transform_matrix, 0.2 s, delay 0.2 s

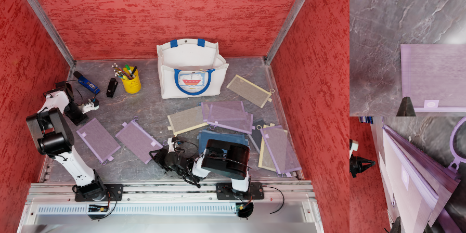R 162 77 29, 46 78 -43, -21 -37 -90, 22. L 328 426 40, 0 1 -100, -72 -69 -1, 0. Camera -142 -30 982, 47 0 -88, -1 -100 -1
right matrix: 0.863 -0.208 0.460 0.162 -0.504 -0.375 0.778 0.077 0.010 -0.904 -0.428 0.029; gripper: 0.022
left matrix: 0.689 -0.725 0.004 0.328 -0.725 -0.689 0.007 0.426 -0.002 -0.007 -1.000 0.040; gripper: 0.000

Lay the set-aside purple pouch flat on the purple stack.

right matrix: 0.861 -0.279 0.426 0.163 -0.509 -0.480 0.715 0.074 0.005 -0.832 -0.555 0.030; gripper: 0.032
left matrix: 0.685 -0.729 0.004 0.331 -0.729 -0.685 0.006 0.425 -0.002 -0.007 -1.000 0.028
